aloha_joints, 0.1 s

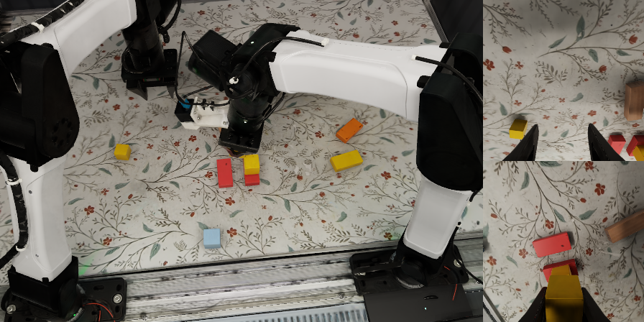R joints 49 105 84 -59 -3 -25, 239 -17 101, 4 15 -99, 96 -27 0, 30. L joints -24 124 110 -75 0 -24, 383 132 91, -1 0 -100, -1 -100 0, 51. Camera -114 11 708, 46 -5 -88, -10 -100 0
[-0.420, 2.171, 1.915, -1.316, 0.003, -0.415, 0.52, 0.847, 1.839, 1.461, -1.038, -0.045, -0.440, 0.31]

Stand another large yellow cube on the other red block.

[-0.420, 2.171, 1.915, -1.316, 0.003, -0.415, 0.52, 0.880, 1.874, 1.516, -1.071, -0.067, -0.560, 0.24]
